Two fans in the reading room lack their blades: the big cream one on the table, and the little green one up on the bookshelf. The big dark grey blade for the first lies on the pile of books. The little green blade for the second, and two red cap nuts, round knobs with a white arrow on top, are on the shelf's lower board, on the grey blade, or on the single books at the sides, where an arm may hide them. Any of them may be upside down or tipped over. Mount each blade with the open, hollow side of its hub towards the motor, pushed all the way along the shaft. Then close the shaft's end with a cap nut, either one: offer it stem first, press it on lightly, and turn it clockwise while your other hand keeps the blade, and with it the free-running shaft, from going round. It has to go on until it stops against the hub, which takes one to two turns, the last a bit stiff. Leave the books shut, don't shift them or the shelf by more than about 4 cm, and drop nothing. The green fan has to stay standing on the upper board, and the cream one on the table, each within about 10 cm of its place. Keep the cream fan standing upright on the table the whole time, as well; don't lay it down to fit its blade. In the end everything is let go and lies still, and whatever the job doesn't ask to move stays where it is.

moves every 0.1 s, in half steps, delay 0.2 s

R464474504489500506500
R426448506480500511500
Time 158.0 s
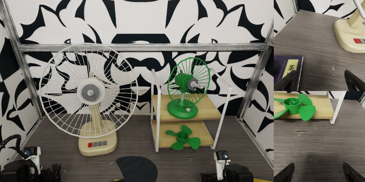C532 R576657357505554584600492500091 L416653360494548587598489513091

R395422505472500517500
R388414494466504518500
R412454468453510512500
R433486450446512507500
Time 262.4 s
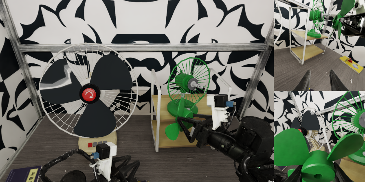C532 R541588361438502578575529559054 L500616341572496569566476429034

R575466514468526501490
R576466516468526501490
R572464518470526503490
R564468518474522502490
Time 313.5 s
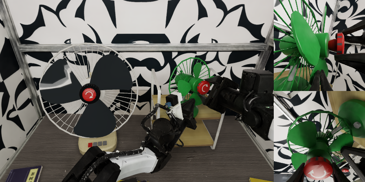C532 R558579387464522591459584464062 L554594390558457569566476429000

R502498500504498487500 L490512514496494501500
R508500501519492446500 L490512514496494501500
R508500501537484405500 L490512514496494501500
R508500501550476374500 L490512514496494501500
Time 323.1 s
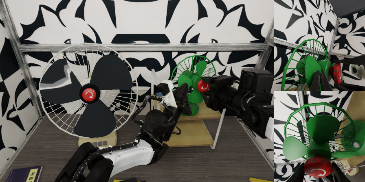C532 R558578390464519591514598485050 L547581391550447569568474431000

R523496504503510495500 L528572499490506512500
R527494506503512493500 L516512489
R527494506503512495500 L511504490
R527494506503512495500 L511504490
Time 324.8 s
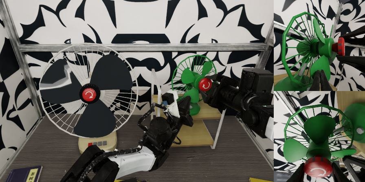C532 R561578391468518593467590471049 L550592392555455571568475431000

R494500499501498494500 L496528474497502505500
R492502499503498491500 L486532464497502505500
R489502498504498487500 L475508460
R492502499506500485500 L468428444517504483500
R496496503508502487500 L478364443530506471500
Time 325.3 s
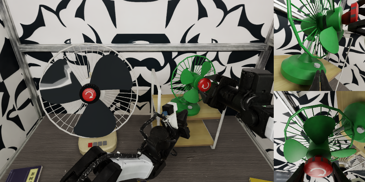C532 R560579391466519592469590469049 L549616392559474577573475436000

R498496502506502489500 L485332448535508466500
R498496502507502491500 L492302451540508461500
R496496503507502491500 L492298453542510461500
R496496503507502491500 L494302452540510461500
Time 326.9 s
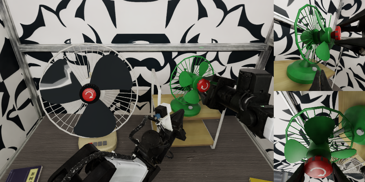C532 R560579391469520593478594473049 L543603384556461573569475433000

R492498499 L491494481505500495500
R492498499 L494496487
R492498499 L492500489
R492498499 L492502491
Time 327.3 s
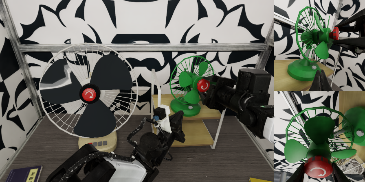C532 R560579391469520593479594473049 L543602382556460572569474432000

R492498499 L494502491
R492498499 L495500495
R492498499 L497498496
R492498499
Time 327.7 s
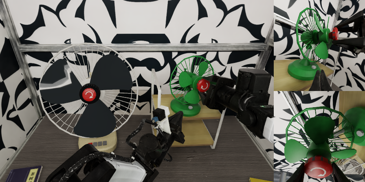C532 R560579391469520593479594473049 L542602382556458572568475432000

R492498499
R492498499 L498504500
R492498499 L498504502
R492498499 L500504502
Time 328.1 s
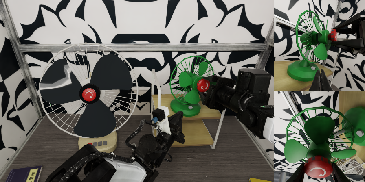C532 R560579391469520593479594473049 L542602381556457571568475431000

R492498499
R492498499
R494500499502498502530 L500502498498500500540
R496500501500500502530 L499500496500500500540
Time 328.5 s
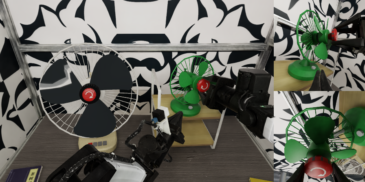C532 R560579391469520593479594473049 L542602381555458572569475432000

R491502497498496502518 L496500490500500500537
R483512495494490503500 L495498485500500500512
R481512485494488503500 L492494479500500500506
R482510479494486503500 L492488477
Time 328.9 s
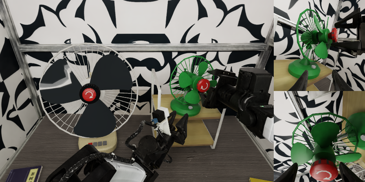C532 R562577392475517595479595478078 L542603380556459572569475432049

R487508460492486503500 L490486477
R492502442494486503500 L490488477
R494490428496484503500 L491494481
R492488424496484503500 L493496483
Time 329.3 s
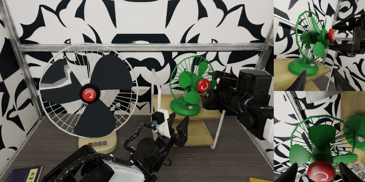C532 R564579390476518595479595477078 L541602377556459572569475432049

R487496433492482503500 L494496487
R479512449488482504500 L494496491
R477522457487480504500 L495494493
R475528460485480505500 L495494493
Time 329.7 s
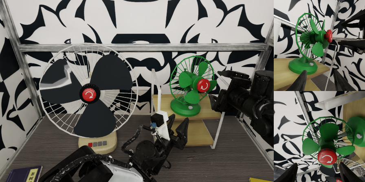C532 R567572382478513597479596482078 L540602374556459572569475432049

R477528459485480505500 L497496492
R475520460487480504500 L497498492
R475518462488480504500 L497498494
R476518463488480504500 L497498494
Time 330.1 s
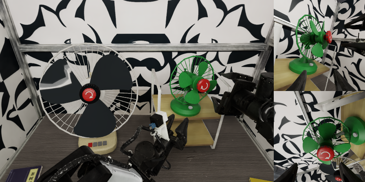C532 R568573379478515596478596481078 L539601373556458572569475432049

R476522463487480504500 L497498494
R472522468487480504500 L497498494
R469522473487480504500 L497498496
R468524477488482504500
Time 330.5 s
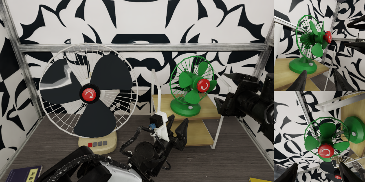C532 R569572377478514596478596481078 L539601373556458572569475432049

R468526479488482504500
R470524479488482504500
R472518480488482504500
R473514482490482504500
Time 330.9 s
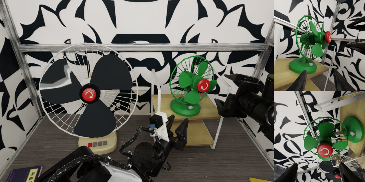C532 R569574376477516596478595479078 L539601373556458572569475432049

R475512486492486503500
R482508491496490503500
R489504496498494502500
R496502499
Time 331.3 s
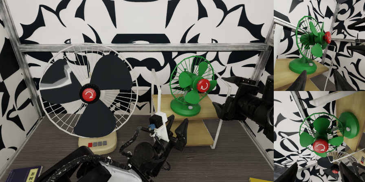C532 R566575374472519594479594475078 L539601372556458572569475432049

hold
hold
hold
hold
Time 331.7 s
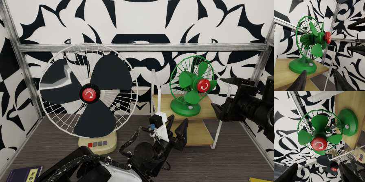C532 R565575373470519593479594474078 L539601372556458572569475432049

hold
hold
hold
hold
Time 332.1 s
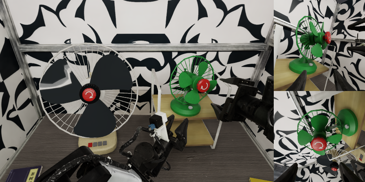C532 R565575373470519593478594474078 L539601372556458572569475432049

hold
hold
hold
hold
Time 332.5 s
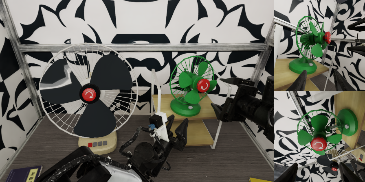C532 R565575373470519593478594474078 L539601372556458572569475432049

hold
hold
hold
hold
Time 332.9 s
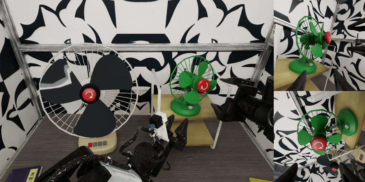C532 R565575373470519593478594474078 L539601372556458572569475432049

done
